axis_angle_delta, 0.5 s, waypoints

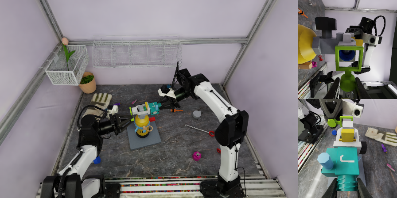R 348 -4 265, -19 84 -51, 97 23 2, 33. L 266 147 265, 34 -94 1, 3 2 100, 23. Camera -110 67 878, 63 -2 -77, -2 -100 0

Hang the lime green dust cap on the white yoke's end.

right position: 0.0 0.2 -0.1; rotation: 0.83 -0.18 0.53 0.8; gripper: 0.0
left position: 0.2 -0.1 -0.3; rotation: 0.04 0.91 0.42 1.0; gripper: 0.0
